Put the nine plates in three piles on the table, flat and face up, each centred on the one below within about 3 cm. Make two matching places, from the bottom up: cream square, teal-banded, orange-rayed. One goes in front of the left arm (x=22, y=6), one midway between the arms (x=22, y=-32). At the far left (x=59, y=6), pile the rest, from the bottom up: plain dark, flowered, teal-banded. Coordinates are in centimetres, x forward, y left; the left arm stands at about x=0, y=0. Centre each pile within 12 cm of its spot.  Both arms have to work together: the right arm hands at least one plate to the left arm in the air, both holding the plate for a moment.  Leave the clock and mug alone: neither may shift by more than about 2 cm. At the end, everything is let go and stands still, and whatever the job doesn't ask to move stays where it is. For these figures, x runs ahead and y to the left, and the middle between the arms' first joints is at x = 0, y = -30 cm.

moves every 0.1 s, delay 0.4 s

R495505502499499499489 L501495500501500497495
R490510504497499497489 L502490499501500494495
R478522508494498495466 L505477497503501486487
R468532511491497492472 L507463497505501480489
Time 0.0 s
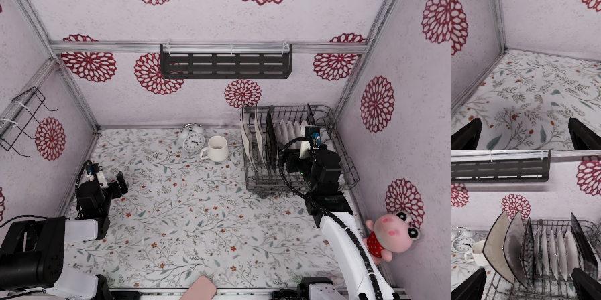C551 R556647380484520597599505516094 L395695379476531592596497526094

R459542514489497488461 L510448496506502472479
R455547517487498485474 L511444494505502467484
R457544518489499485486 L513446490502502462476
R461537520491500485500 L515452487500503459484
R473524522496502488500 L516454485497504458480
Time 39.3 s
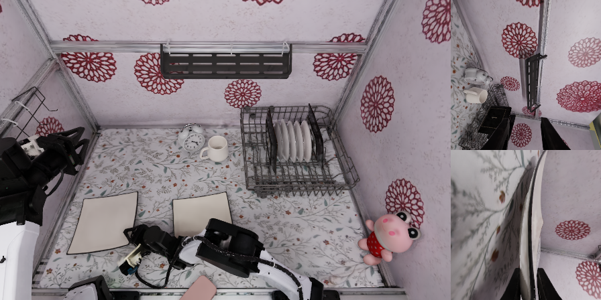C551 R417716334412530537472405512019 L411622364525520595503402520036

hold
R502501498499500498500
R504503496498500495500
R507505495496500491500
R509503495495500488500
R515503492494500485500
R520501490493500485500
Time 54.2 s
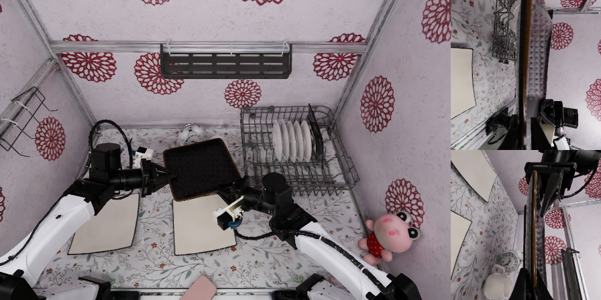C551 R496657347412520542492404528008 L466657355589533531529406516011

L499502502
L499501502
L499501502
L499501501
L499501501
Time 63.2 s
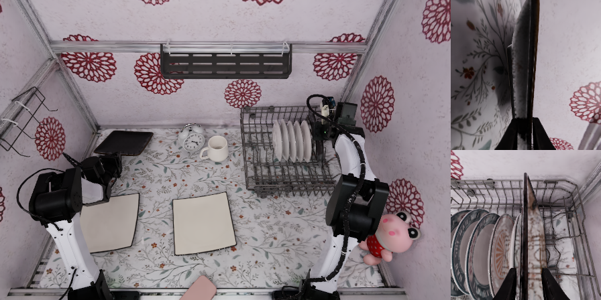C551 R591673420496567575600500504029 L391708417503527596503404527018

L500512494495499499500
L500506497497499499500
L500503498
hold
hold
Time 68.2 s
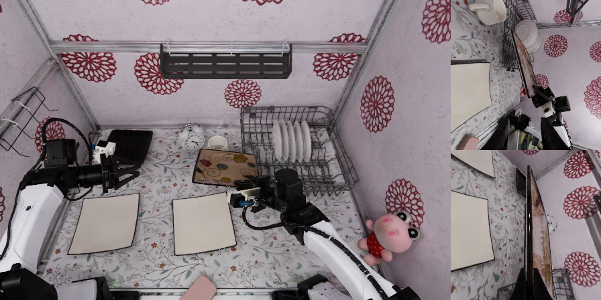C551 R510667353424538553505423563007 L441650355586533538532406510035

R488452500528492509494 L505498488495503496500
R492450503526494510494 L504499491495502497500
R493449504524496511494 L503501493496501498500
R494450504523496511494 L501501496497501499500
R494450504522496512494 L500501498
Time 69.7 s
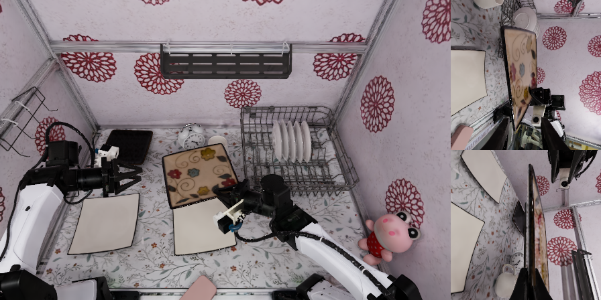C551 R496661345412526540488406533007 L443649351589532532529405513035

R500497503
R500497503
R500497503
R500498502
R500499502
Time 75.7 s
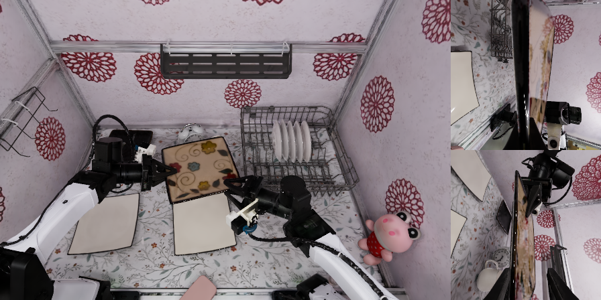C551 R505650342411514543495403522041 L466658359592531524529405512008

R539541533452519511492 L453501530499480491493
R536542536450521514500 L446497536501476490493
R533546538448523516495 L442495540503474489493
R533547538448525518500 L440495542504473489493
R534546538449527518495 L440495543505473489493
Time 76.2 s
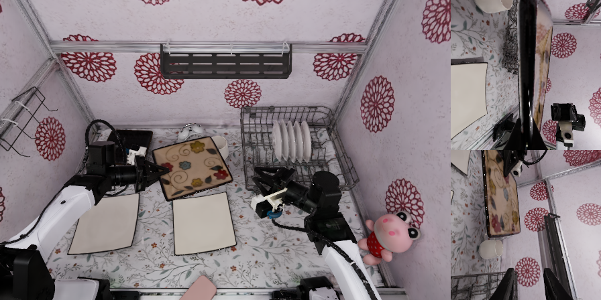C551 R526646352422514561508405531032 L456664364587535536530406519008

R536545539451528519500 L439494543506472490493
R536547539451529519500 L438494544508472490493
R536550537450530519500 L437493545509471491493
R535551536451531520500 L438497547509471494493
R535552534451532520500 L439500548509471498493
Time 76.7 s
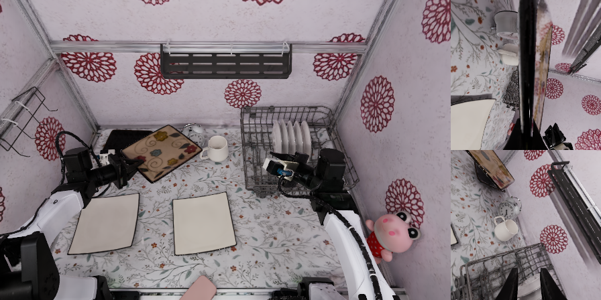C551 R538650370435528571537430561025 L431672378569533565514406532008

R535556532451532521500 L445506550507471503493
R535557531451533521500 L448507553507472508493
R532561529453532520500 L454505553508474512493
R529563527455531520500 L458503552509476514493
R521566521460526517500 L469498544511482513493
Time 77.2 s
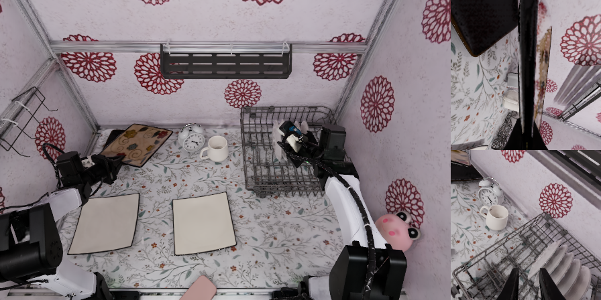C551 R550653389451543576570467564024 L408685393541537583497409541008

R515568517464522514500 L479495537513487511493
R507564507470516510500 L486485529516491508493
R502558501475511507500 L489480525516493504493
R501549492479507504500 L491477519514495502493
R500541489481505502500 L493476516513496502493
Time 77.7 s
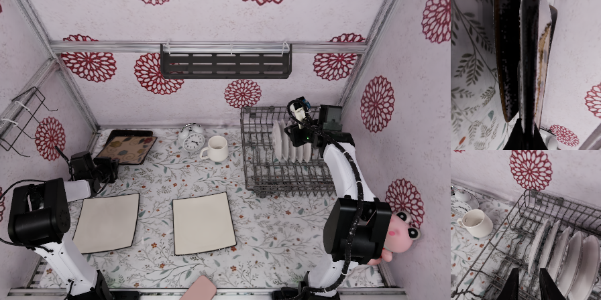C551 R559661408463558573590504543024 L394706405512552584498415553008

R500537487483503501500 L494475515512496501493
R499537487483503501500 L494475514512496501493
R499540486483502501500 L494475514512496501493
R499540486483502501500 L495474514512497501493
R499537486484502501500 L495475513511497501493
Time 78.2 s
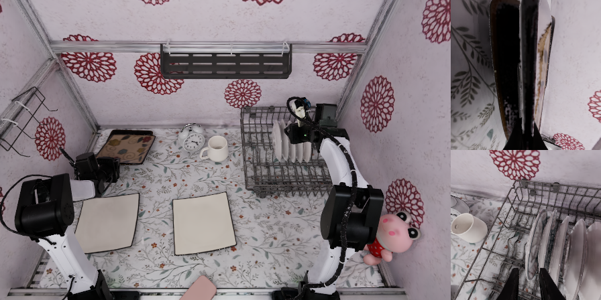C551 R561667413466562571593513533024 L393709408508549587500413549008

R500529486486501501500 L497475512511498500493
R500519488490501501500 L498475512511499500493
R499511490494500501500 L499476511510500501493
R499505494497500501500 L500479510509501501493
R500503496 L500483508507501501493
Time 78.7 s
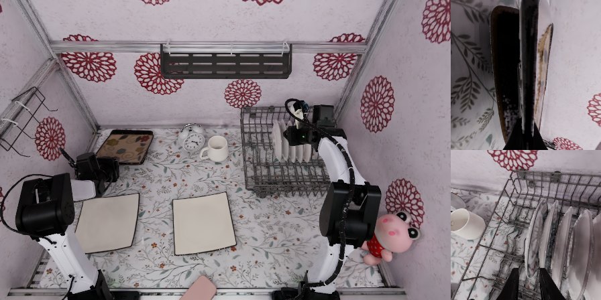C551 R561673412467567566594516530024 L391709408504548587500413549008

R500502497 L500488505505501501493
R500502498 L501494502
L501498500
R500498500
R500496501
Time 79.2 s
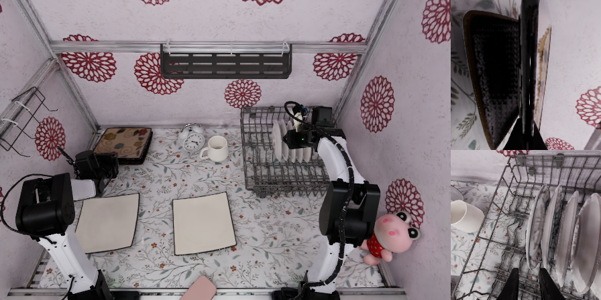C551 R561676410467571562594519529024 L391704411503542591499409542008

R500496501
R500496501
R499496501
R499496501
R499496501
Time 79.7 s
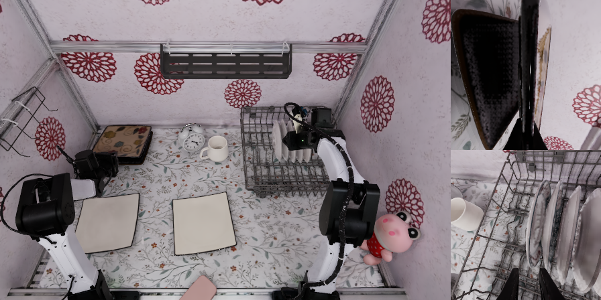C551 R561678409467572561594519528024 L391703412504540592500408540008

R496502506 L498507503
R492508511501499499500 L495513506499501500493
R488516517 L493522510500502500493
R485525522 L492529512499503501493
R488527523499500500500 L494527508
R493521521499500500500 L494522504
R497511519501499502500 L494509502
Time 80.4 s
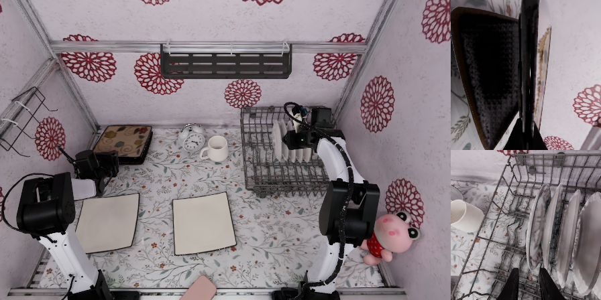C551 R560677410466571562594519529024 L391704413505540592500408540008

R497505517501496505500 L495505501
R497503513501495506490 L495505500500500500514
R497504509500494507490 L495505500500500500511
R498503505499495505495 L495507499499499500508
R496502504500496503500 L497520494494499499500
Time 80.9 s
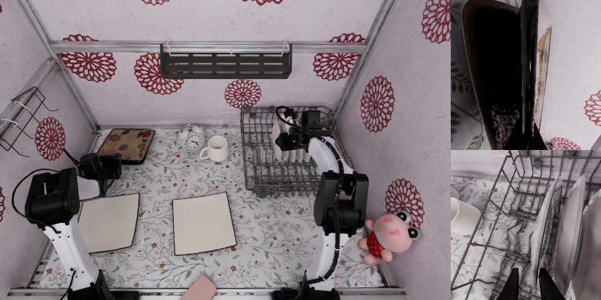C551 R556686415464572559593521531024 L391712415507541591501409541008

R497502503500497501500 L498528490490499498500
R497503502 L498529490490499498500
R497503502 L499527490490499498500
R498503502 L500524491491499498500
R499502502 L501518492492499499500
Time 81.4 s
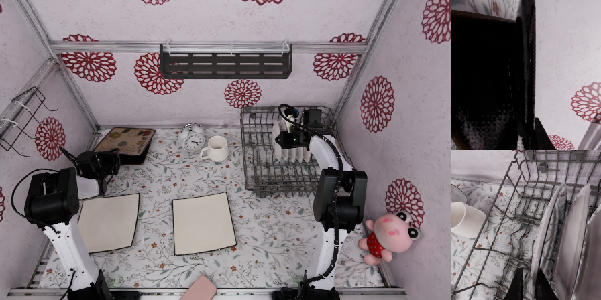C551 R555686418458570558590526534015 L390706418507532595503405532018

R499502500 L501513494495499499500
L501510495496499499500
L501507497
L501504498
L501502499
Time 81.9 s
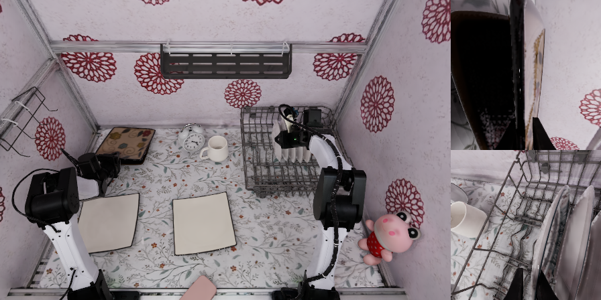C551 R555687418456569558589527536015 L390711416507537593502407537018

hold
hold
hold
R500501499499500500486
R500501499499500501486
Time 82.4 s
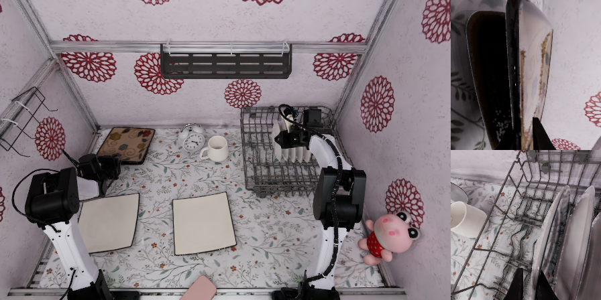C551 R555687418456569558589527536015 L390713415507540591502408540018

R498499499
R497499500
R497499500
R498491500501498501497 L499501493
R499483500500498503497 L499502485
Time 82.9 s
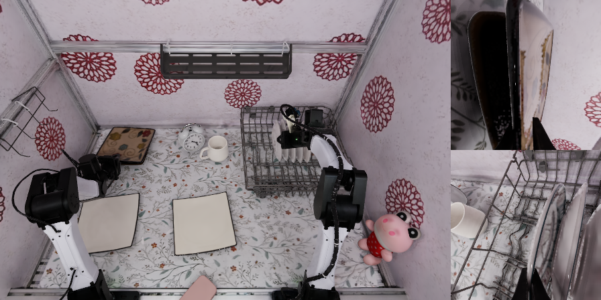C551 R556687418456569558590528534005 L390713415507540591502408540018

R498469500501498504497 L499506478
R496456499502498505497 L496502476503500501500
R493440496507498505497 L496496474
R490428495511498505497 L497490474
R487423486518499503497 L503474479500503501500
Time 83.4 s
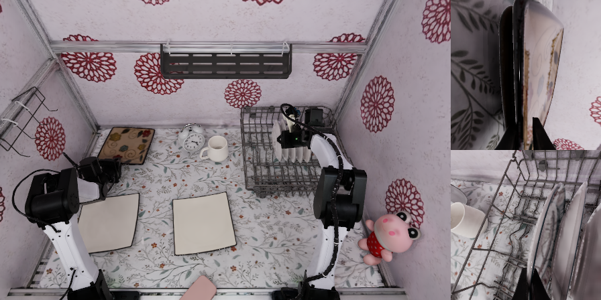C551 R556687419456570556590529533005 L390716412507542591501409542018

R485414478524499502497 L507464482499505501500
R479409465530499500497 L520456476497510501507
R477409460533499498497 L532456466494514501507
R472423460535493492497 L544462455491518501508
R470437463536488486497 L552468450489522500505
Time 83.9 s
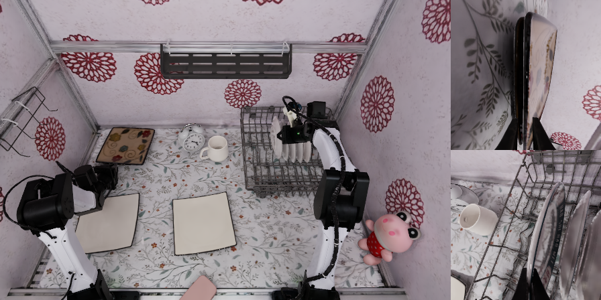C551 R554678415453569554588532536004 L390711404506538592501408538018

R471454469536484480497 L558475446488524500507
R473467473536482476497 L562480443487525499505
R474473476536481475497 L563482441486525499505
R475473477537481474497 L562482440486525499500
R475471477539480474497 L560482439487525500500
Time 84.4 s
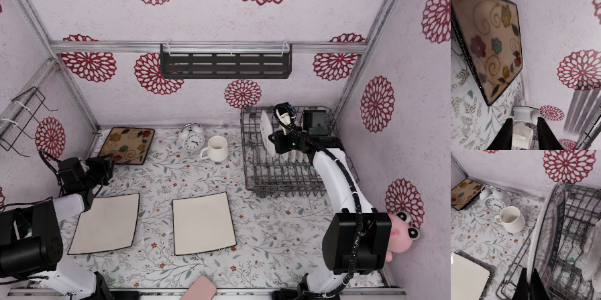C551 R540658394448557563582514555004 L400685393519534592510406533029

R475470477540479475497 L558477440488525500500
R475470478540479475497 L557471440490525500500
R475472478540479476497 L556468439491525500500
R475474479540480477497 L552471439491524500500
R475476478539480478497 L548474440490523500500
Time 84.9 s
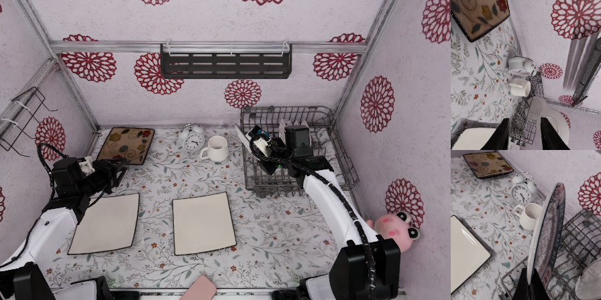C551 R525660379443556560557475578004 L422669373544538581520408532035

R475476479539480479497 L540481448490520501500
R475475480539480480497 L533486454490517501500
R477475481538481482497 L523494464491513501500
R478475483537482483497 L515498471492509501500
R483475489534486487497 L508501479494506501500
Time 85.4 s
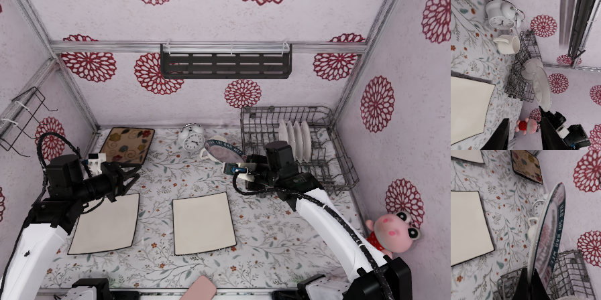C551 R511662364438556554512439578004 L442651354565539565530408525035

R486475493531489490497 L505502485495504501500
R493475500525495495497 L503502489496503501500
R497473505522498499497 L503501490497503501500
R501471510517502503497 L502500491498503501500
R503471512515504505497 L502500492498503501500
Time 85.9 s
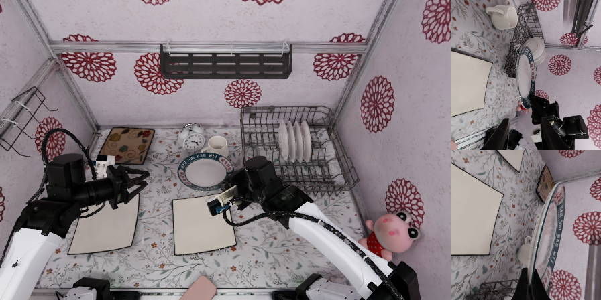C551 R499664351434558548468421553004 L449647346572542555533409526035

R502470512513505507497 L502500493498503500500
R502470511512506508497 L502501494
R502470511511506509497 L501502496
R502470511511506509497 L501501498
R501471511510505509497
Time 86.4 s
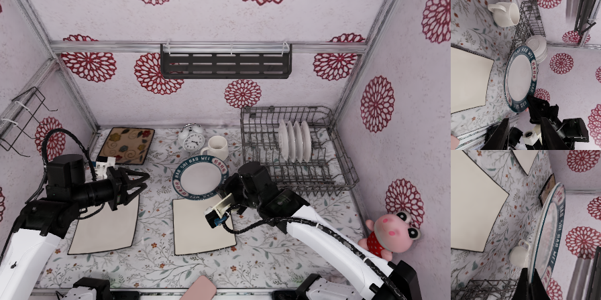C551 R497665348435559548456420540004 L450647344573543553534410527035

R499476510508504508497
R498485508505503506497
R497492506502502504497
R498496503
R499498502
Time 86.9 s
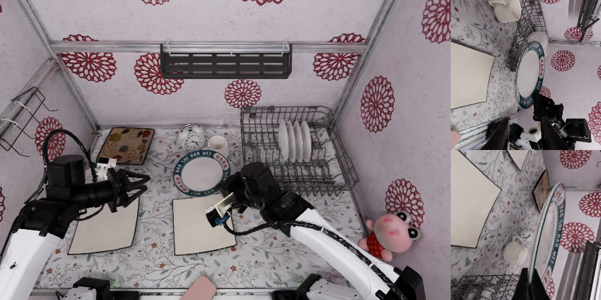C551 R498660349435554554460416535004 L450647343574544551534410528035

hold
hold
hold
hold
L506503503
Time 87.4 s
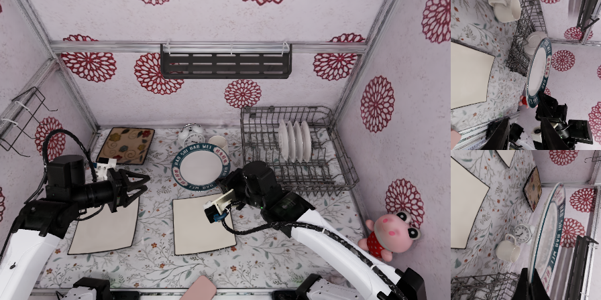C551 R498657351434549557464413534004 L450647343574544551534410528035

L511505506502500500500
L522512511503499499500
L528519517502497499500
L531520522502495498500
L530516528503494498500
L525514532503492498500
L522513532503492498500
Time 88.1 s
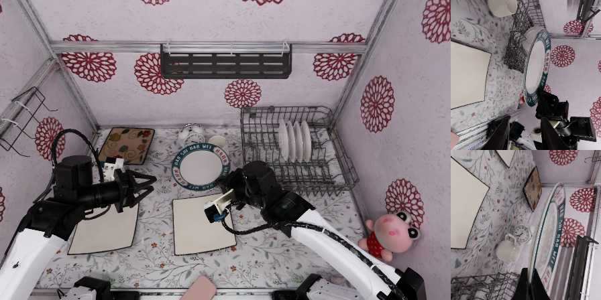C551 R498657351434549557464413534004 L456649342576543548535410524035

L516510528503493499500
L511508523502494499500
L505505517502494499500
L501504512501495499500
L499504508501496500500
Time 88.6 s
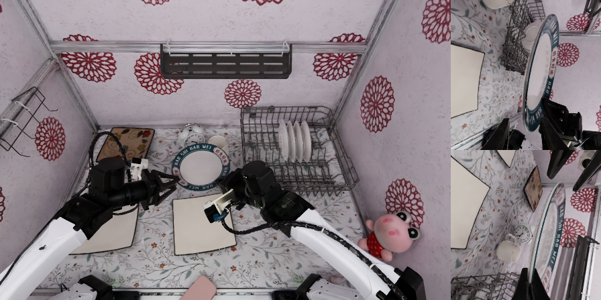C551 R498657351434549557464413534004 L469656348577542549535409523035

L498506507499497500500
L498508506499497501464
L498508505499497501464
L498506505499497501486
R499503497 L499501503
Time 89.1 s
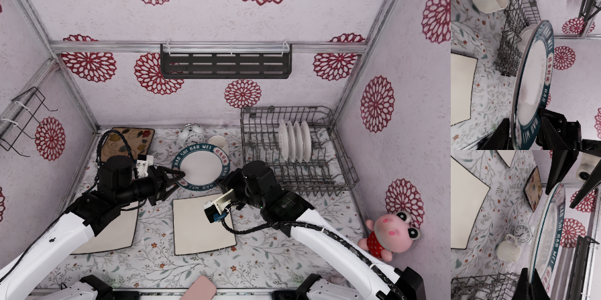C551 R498657351434549557464413534004 L472656352577539551533408521035

R499502497 L499500503
R499502498 L499499503
R500502498 L499499502
R500502498 L499499502
R500502498 L499499502
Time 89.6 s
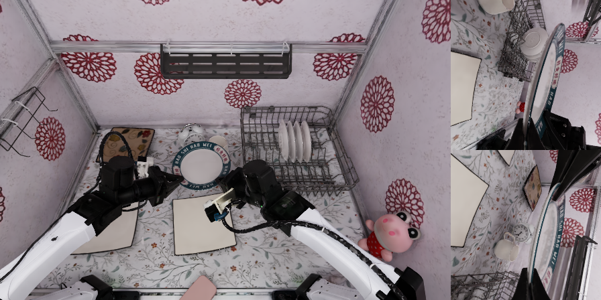C551 R498657352434549557463413532004 L472658352575541552532409525005

R500502499 L499499502
R500502498 L499500502
R500502499 L499499502
R500502499 L499499502
R500502499 L499499502
R500502499 L499500502
L499499502
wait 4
R500500499500499500537
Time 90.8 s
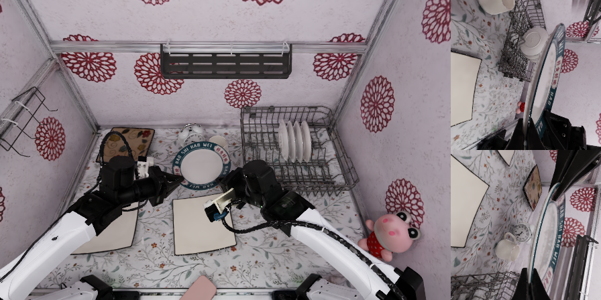C551 R498657352434549557464413533004 L472658352575541552533409525005

R500500499500499500537
R501502499502499497524 L501498499
R503507501502499494500 L505494494497503494496
R503510502502500493500 L506492493497503494496
R503510502501500494500 L506492493497503494496
R509505498501500494500 L505492494498503495496
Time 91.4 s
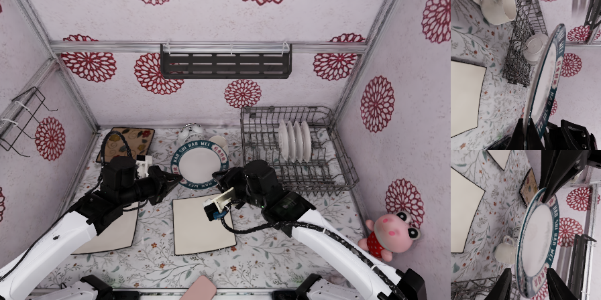C551 R497655351432546557469411535040 L470660354571543556537410522005

R514501493500501495500 L503493496499502496496
R520494488499501497500 L502493498500501497496
R525487483 L501494499
R531485485498504501500 L500494500
R533487487495506502500 L500495500
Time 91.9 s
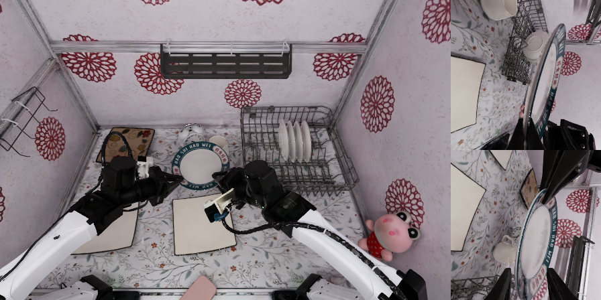C551 R497656350432547556466412533040 L471660353573543553535410524005

R537494500488512506495 L494498506502498500496
R539498511483517510495 L487501511501495500496
R541503524478523515494 L473506521499491500496
R539506529476525518500 L460510530498486500496
R536508534475526521494 L447516540497482500496
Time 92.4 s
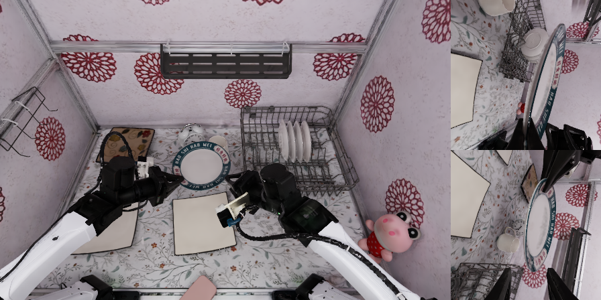C551 R508651346435547559467412535039 L471658353575541552533409524005

R534510536475526522500 L440522545496479500496
R533509537475527523494 L437528548494479500496
R533508537476527524500 L436531548493478500496
R534508538477528525500 L436530547494479500496
R534509538478528525500 L436527548495479500496
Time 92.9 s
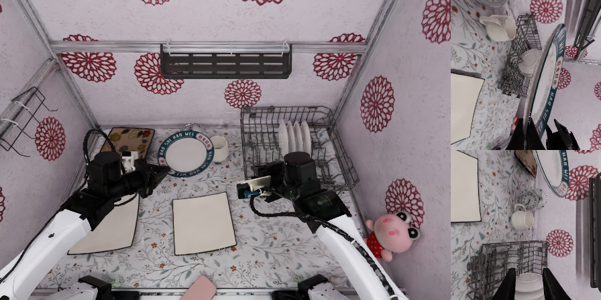C551 R526653357448553567498421561030 L458657363566538565527408528005

R534510538478528526500 L435524551496479501496
R534510539478529526500 L435522554496479502496
R535511539479529526500 L435522556496480504496
R535512539479529526500 L436525556496480505496
R535515539479529526500 L436532554494480505496
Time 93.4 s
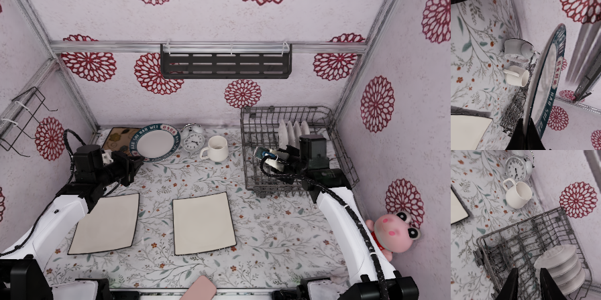C551 R541659374460561568541446573026 L432669381545545577516411542005

R535516540480530527500 L436537552493480506496
R531519539481529526500 L440542547493481505496
R529521538482528525500 L444544542494482505496
R519523535485523521500 L456544530495485504496
R513525532488518517500 L466543522496488504496
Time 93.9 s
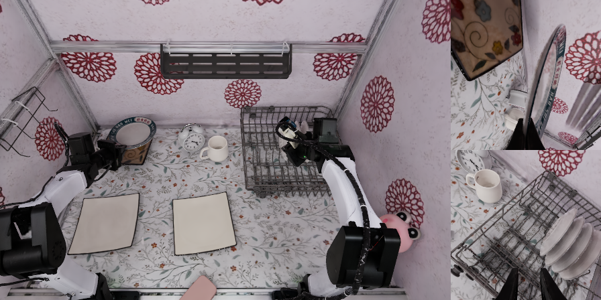C551 R556664392468567566578479559026 L409679403524551583507414551005

R504522522491512512500 L478535512497492503496
R501517517495508508500 L485527508499494503496
R501508510498505505500 L488515506500496502496
R502501508500503503500 L489510504500496502496
R502499507501502502500 L491511501498497502496
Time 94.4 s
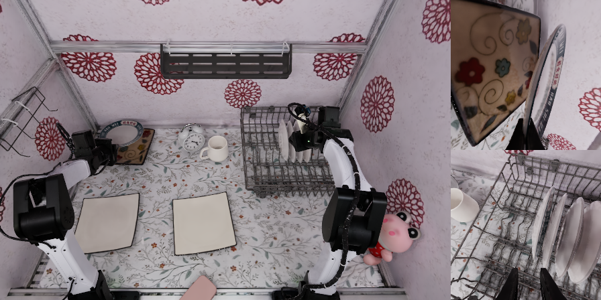C551 R565673406471572562594508534026 L393696416508558581501418558005

R502499506 L491513500497497501496
R502500506 L492515499497497501496
R502500505 L492514499497497501496
R501500504 L493513499497497501496
R500500503 L494510499497498501496
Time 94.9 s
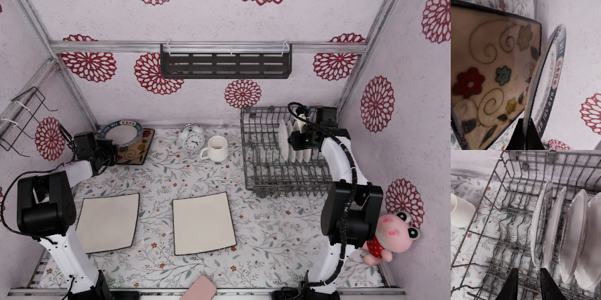C551 R566676408471573561595514529026 L392697418506556583501417556005

L497504499
hold
hold
hold
hold
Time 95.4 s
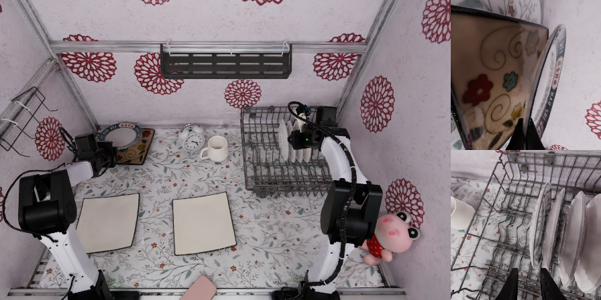C551 R566677410471573562595514528026 L391701418504557582500418557005

R498506505 L505506498
R497511511 L508512497
R494519518499499501500 L512522495
R492524521 L513531494
R490521519500499502500 L513534494
R489516515500498502500 L512530496
